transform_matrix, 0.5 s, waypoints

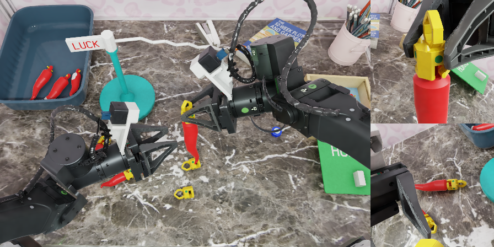R 284 -1 211, 0 92 -39, 91 -16 -38, 27. L 242 44 174, 44 -90 -6, -81 -42 42, 48. Camera -2 3 716, 46 1 -89, 1 -100 0
right matrix: 0.408 0.913 0.002 0.284 0.351 -0.159 0.923 -0.001 0.843 -0.376 -0.385 0.211; gripper: 0.027
left matrix: 0.397 -0.806 0.438 0.242 0.138 -0.420 -0.897 0.044 0.907 0.417 -0.055 0.174; gripper: 0.048

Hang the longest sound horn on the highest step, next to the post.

right matrix: 0.410 0.912 0.001 0.284 0.352 -0.159 0.922 -0.001 0.841 -0.378 -0.387 0.211; gripper: 0.000
left matrix: 0.365 -0.759 0.539 0.261 0.161 -0.519 -0.840 0.014 0.917 0.394 -0.067 0.174
